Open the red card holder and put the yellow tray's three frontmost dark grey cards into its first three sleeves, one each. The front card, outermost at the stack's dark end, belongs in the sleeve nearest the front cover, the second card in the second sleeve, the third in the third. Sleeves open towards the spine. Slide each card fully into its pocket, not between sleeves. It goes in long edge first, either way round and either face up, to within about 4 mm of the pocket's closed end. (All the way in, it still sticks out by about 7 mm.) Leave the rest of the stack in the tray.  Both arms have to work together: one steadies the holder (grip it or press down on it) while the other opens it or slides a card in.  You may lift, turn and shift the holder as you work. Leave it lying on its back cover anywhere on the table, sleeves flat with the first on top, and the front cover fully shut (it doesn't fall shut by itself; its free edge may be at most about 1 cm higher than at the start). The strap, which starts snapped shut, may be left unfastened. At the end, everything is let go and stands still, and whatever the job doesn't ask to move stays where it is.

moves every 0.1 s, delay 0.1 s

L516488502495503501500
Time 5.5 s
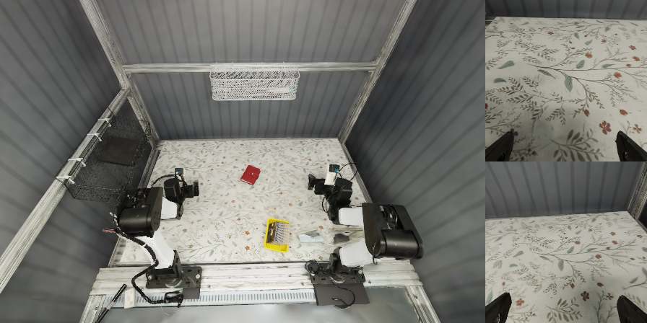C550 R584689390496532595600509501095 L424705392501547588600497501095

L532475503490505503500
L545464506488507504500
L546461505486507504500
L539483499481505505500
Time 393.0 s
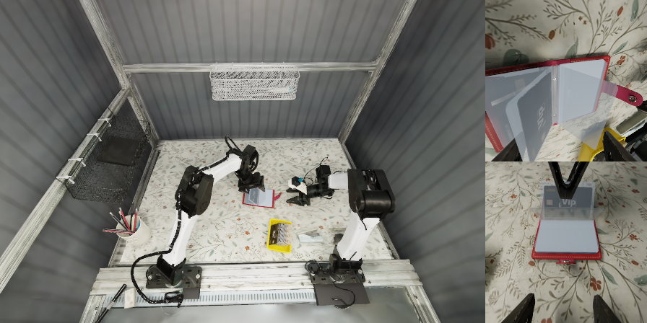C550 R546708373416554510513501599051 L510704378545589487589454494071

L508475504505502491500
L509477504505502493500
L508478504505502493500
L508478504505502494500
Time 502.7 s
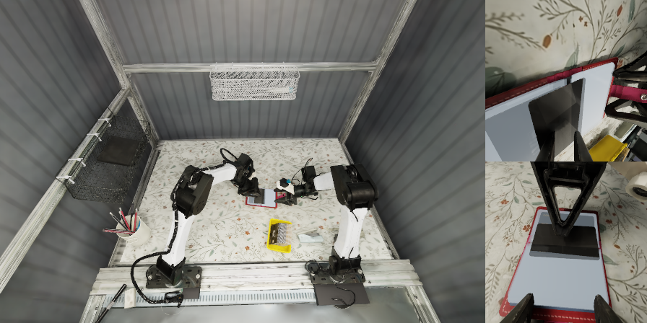C550 R532714377412548506504496600053 L513713377559580491580440492018

R502510494494502496500 L496502504
R502511494494502496500 L496502503
R502510494494502496500 L496502503
R502510494494502496500 L499502502
R502510494494502496500 L501502501
R502510494494502496500 L504502500
R502510494494502496500 L505502501
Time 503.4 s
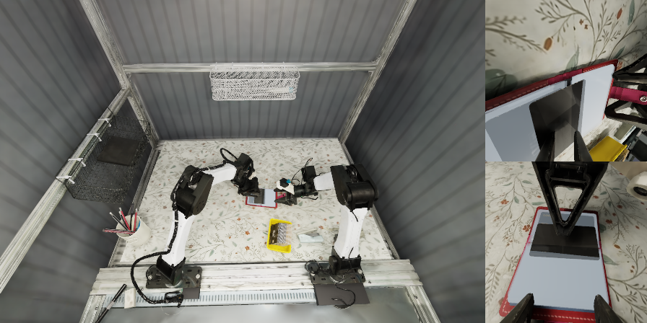C550 R532714377412548506504496600053 L513713377559580491580440493018

R502510494494502496500 L506502500
R502510494494502496500 L508502499
R502511494494502496500 L509503498
R502511494494502496500 L510503497
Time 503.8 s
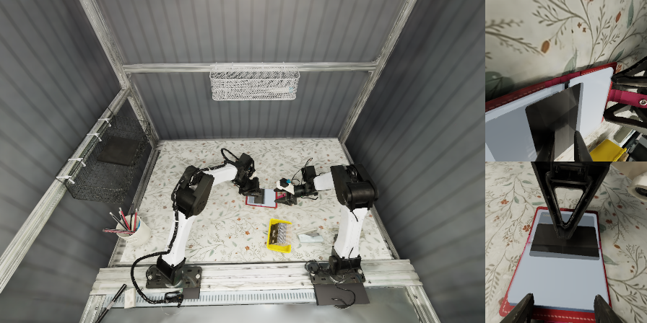C550 R532714377412548506504496600053 L515713377559581493580441493018

R502510494494502496500 L510503497
R502510494494502496500 L511503496
R502510494494502496500 L508503497
R502511494494502496500 L506503498
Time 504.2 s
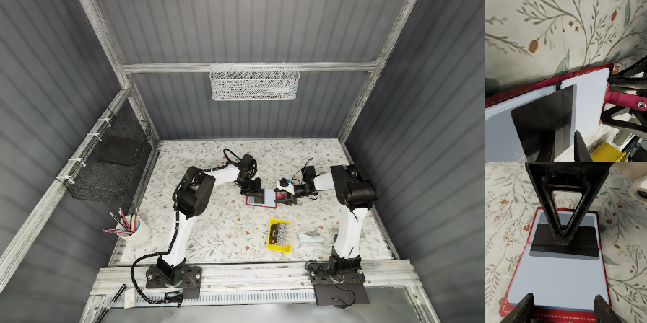C550 R532714377412548506504496600053 L517713377558581494581442493018

R502510494494502496500 L504502498
R502510494494502496500 L504502498
R502510494494502496500 L504502498
R502510494494502496500 L504502499
R502510494494502496500 L504502498
R502510494494502496500 L503502498
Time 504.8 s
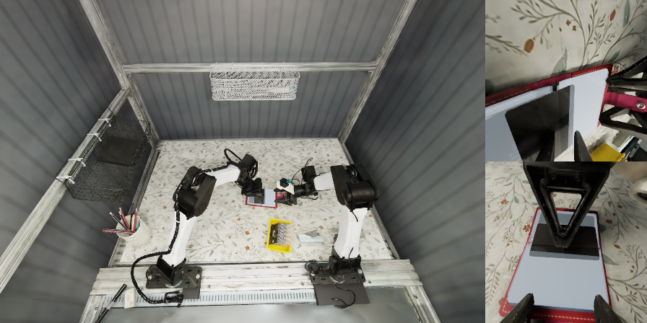C550 R532714377412548506504496600053 L517713377558581494581442493018

R502510494494502496500 L502502498
R502510494494502496500 L502502498
R502510494494502496500 L502502498
R502510494494502496500 L502502498
R502511494494502496500 L502502498
R502511494494502496500 L501502498
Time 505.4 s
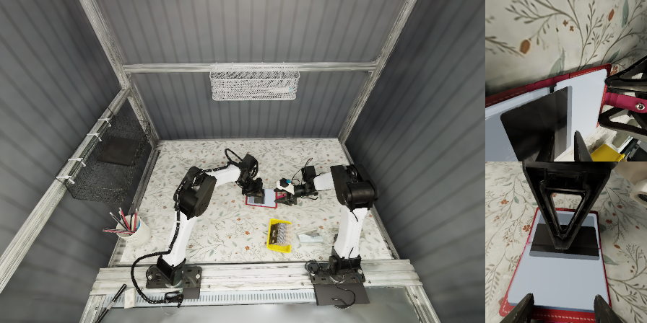C550 R532714377412548506504496600053 L518714377558581494581442493018

R502510494494502496500 L500502499
R502510494494502496500 L499502499
R502510494494502496500 L499502499
R502510494494502496500 L499502498
R502511494494502496500 L499502498
R502510494494502496500 L499502498
R502510494494502496500 L499502498
R502510494494502496500 L499502498
R502510494494502496500 L499502498
R502510494494502496500 L499502498
R502510494494502496500 L499502498
R502511494494502496500 L498498499
R502510494494502496500 L496493500
R502511494494502496500 L491493503499501496500
R502510494494502496500 L487493506498501491500
R502510494494502496500 L484493508498501486495
R502510494494502496500 L480492512498500483495
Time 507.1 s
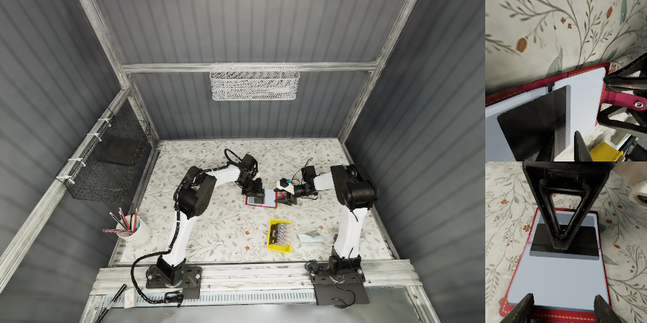C550 R532714377412548506504496600053 L517713377563577491577437494016

R502510494494502496500 L478492515500500483492
R502510494494502496500 L478491516501500483494
R502511494494502496500 L481490516502500482495
R502510494494502496500 L487489514503501482495
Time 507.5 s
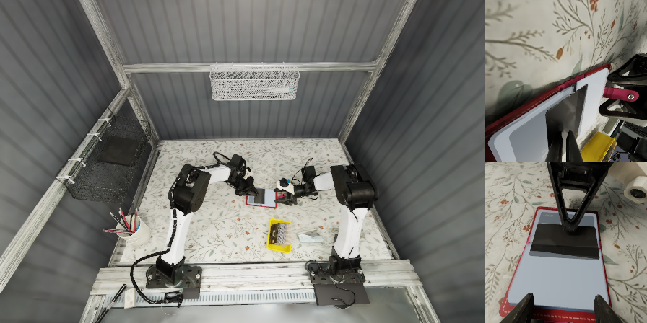C550 R532714377412548506504496600053 L509714381574566490566425499001

R502510494494502496500 L493488511503502484500
R502510494494502496500 L498489508504503487500
R502510494494502496500 L499492507504503489500
R502510494494502496500 L500494506504502490500
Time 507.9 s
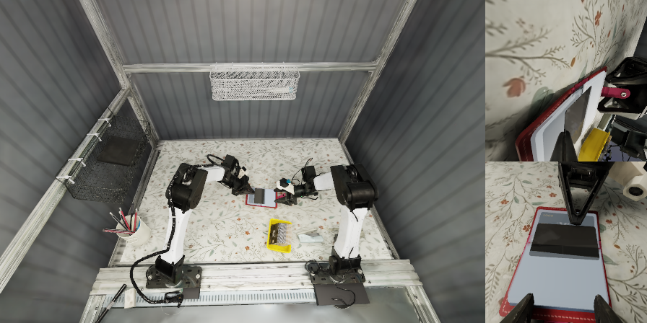C550 R532714377412548506504496600053 L508714382579560489560420499000

R502510494494502496500 L499496505504502491505
R502510494494502496500 L498499505503501492500
R502510494494502496500 L498501505503501493500
R502511494494502496500 L497501505502500495500
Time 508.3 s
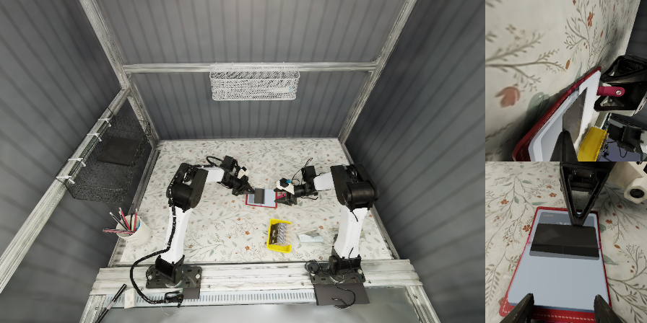C550 R532714377412548506504496600053 L508715382583554489554416498000

R502510494494502496500 L496501504502500497500
R502510494494502496500 L495501504
R502510494494502496500 L495500504
R502510494494502496500 L495500503
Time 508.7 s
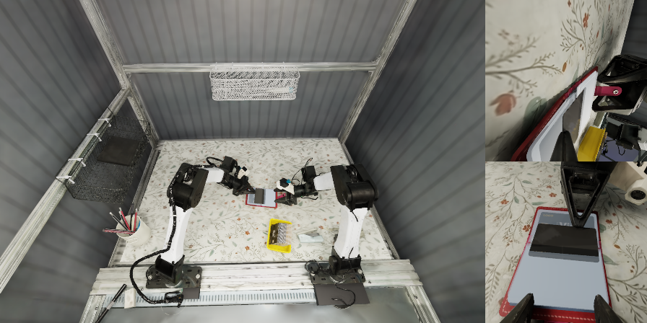C550 R532714377412548506504496600053 L509715383584552489552415497000

R502511494494502496500 L495500503
R502510494494502496500 L495501504
R502511494494502496500 L495500504
R502510494494502496500 L495500503
R502510494494502496500 L495500503
R502511494494502496500 L495500503
R502510494494502496500 L495500504
R502510494494502496500 L495500504
R502510494494502496500 L495500503
R502510494494502496500 L495500503
R502510494494502496500 L495501503
R502510494494502496500 L495501503
R502510494494502496500 L495500503
R502510494494502496500 L495500503
R502510494494502496500 L495501503
R502510494494502496500 L495501503
R502510494494502496500 L495500503
R502510494494502496500 L495500503
R502510494494502496500 L495500503
R502510494494502496500 L495500503
R502510494494502496500 L494500499
R502510494494502496500 L494500495
R502511494494502496500 L494500492
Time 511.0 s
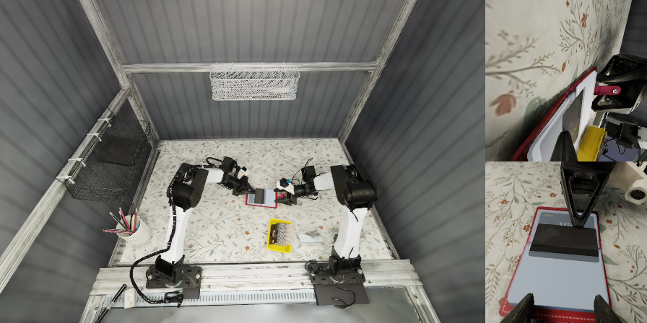C550 R532714377412548506504496600053 L509715383586550489550414495000

R502510494494502496500 L494499488
R502510494494502496500 L493499486499498503500
R502510494494502496500 L494499485499498504500
R502510494494502496500 L498500489499498504500
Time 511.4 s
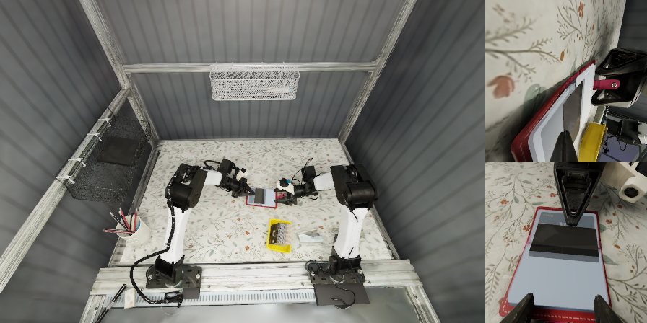C550 R532714377412548506504496600053 L507715379587549490549413494000

R502510494494502496500 L502500493499498504500
R502510494494502496500 L505500495498498504500
R502511494494502496500 L507501496498498504500
R502510494494502496500 L509501495499499504500
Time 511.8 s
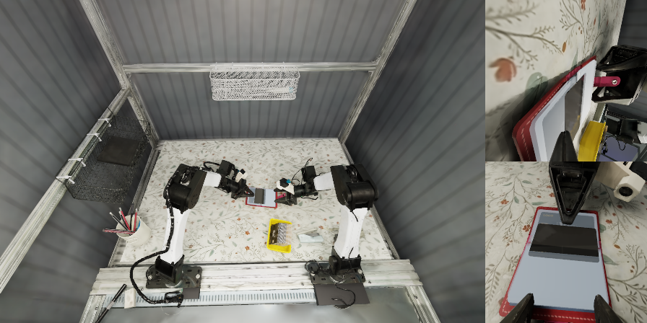C550 R532714377412548506504496600053 L507715379587549490549413496000

R502510494494502496500 L511501495500499504500
R502511494494502496500 L511501496500499504500
R502510494494502496500 L511502496500499504500
R502510494494502496500 L512502496500499504500
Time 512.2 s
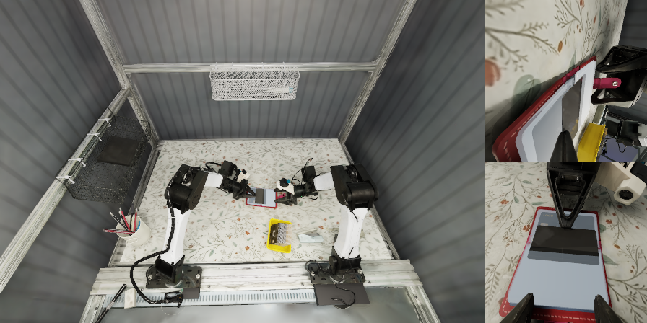C550 R532714377412548506504496600053 L510715378586550490549413496000

R502510494494502496500 L513502496500499503500
R502511494494502496500 L514502496500499503500
R502511494494502496500 L515502496
R502510494494502496500 L513502496
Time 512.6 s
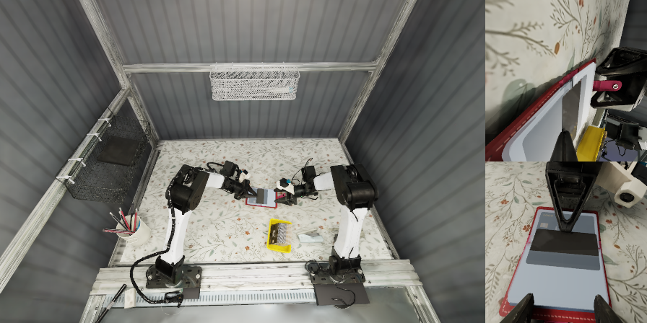C550 R532714377412548506504496600053 L511715378586551491551414497000

R502511494494502496500 L512502496
R502510494494502496500 L510502496
R502511494494502496500 L509501496
R502510494494502496500 L509501496
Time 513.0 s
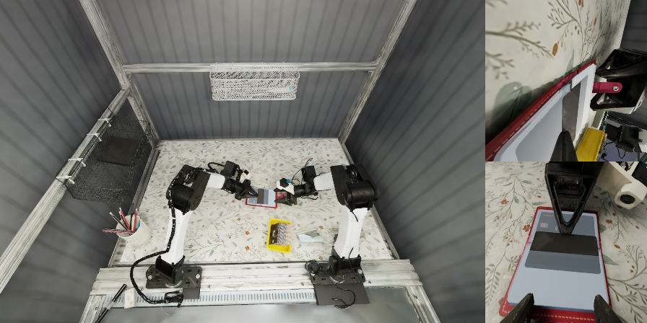C550 R532714377412548506504496600053 L512715378586551491551414497000

R502510494494502496500 L509501496
R502510494494502496500 L509501496
R502510494494502496500 L508501496
R502511494494502496500 L511501496
R502510494494502496500 L512501496
R502510494494502496500 L513501496
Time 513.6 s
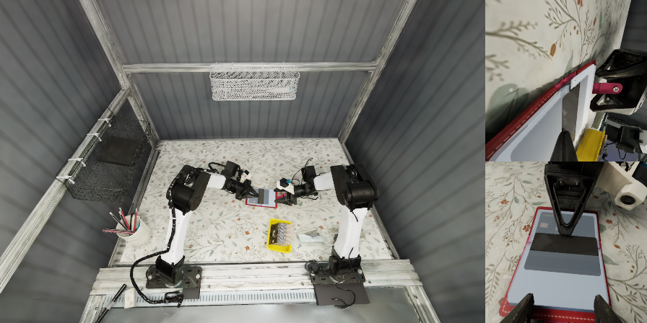C550 R532714377412548506504496600053 L513715378585551492551414497000

R502510494494502496500 L514501495
R502510494494502496500 L513501497
R502511494494502496500 L514500497500501501500
R502511494494502496500 L515500497
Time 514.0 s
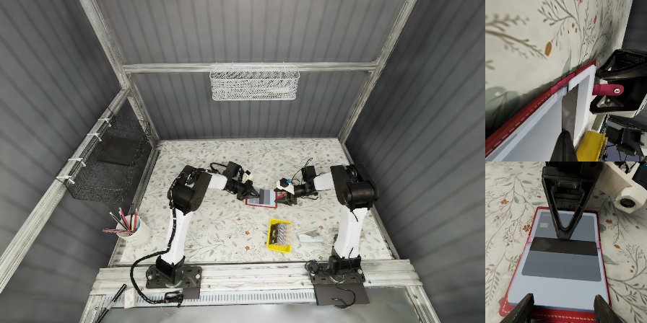C550 R532714377412548506505496600053 L514715377585552492552415498000

R502510494494502496500 L517500496
R502510494494502496500 L517501496
R502511494494502496500 L517500496501502501500
R502511494494502496500 L519500495
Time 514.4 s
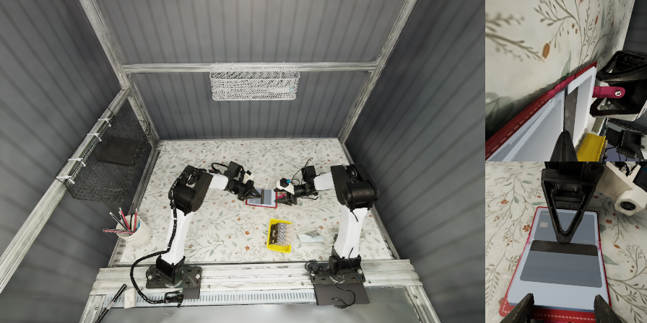C550 R532714377412548506505496600053 L516716377584553492553415499000

R502511494494502496500 L521500495
R502510494494502496500 L519500495
R502510494494502496500 L519499495502503500500
R502510494494501496500 L518499495502503500500
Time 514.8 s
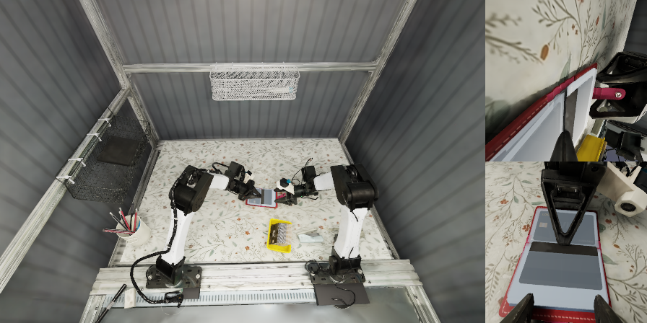C550 R532714377412548506505496600053 L516716377584554492554416500000

R502510494494501496500 L517500495502503500500
R502510494494502496500 L517499495503503500500
R502510494494502496500 L517499495503503500500
R502510494494502496500 L516499495502503500500
R502510494494502496500 L516499495502503500500
R502510493494502496500 L516499495502503500500
R502510494494502496500 L516499495502503499500
R502510494494502496500 L516499495502503499500
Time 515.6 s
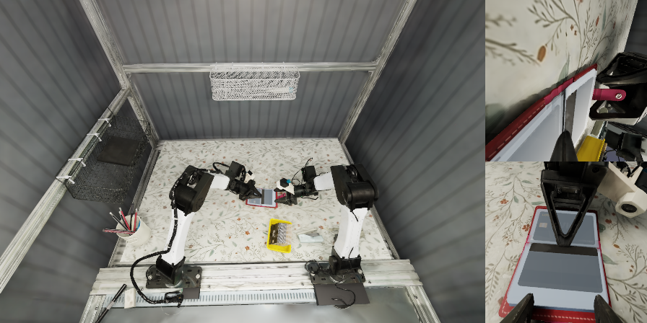C550 R532714377412548506505496600053 L517716377584554492554416500000

R502510494494502496500 L515499495502503499500
R502510494494502496500 L515499495502503499500
R502509494494502496500 L515498495502503499500
R502509494494502496500 L516497495503503499500
R502509494494502496500 L516497495503503499500
R502508494494502496500 L516496495502503499500
R502508494494502496500 L516495495502503499500
R502507494494502496500 L516494495502503499500
R502507494494502496500 L516494495503503499500
R502507494494502496500 L516494495503503499500
R502507494494501496500 L515494495503503499500
R502507494494502496500 L515494495503503499500
R502507494494502496500 L515494495502503499500
R502507494494502496500 L515494495502503499500
R502507494494502496500 L515494495503503499500
R502507494494502496500 L515494495503503499500
R502507494494502496500 L515494495503503499500
R502507494494502496500 L515493495502503499500
R502507494494502496500 L516493495502503499500
R502507493494502496500 L516492495503503499500
R502506493494502496500 L516491495503503499500
R502506494494502496500 L517491495502503499500
R502506494494502496500 L517490495502503499500
R502506494494502496500 L517489494502503499500
R502506494494502496500 L518489494503503498500
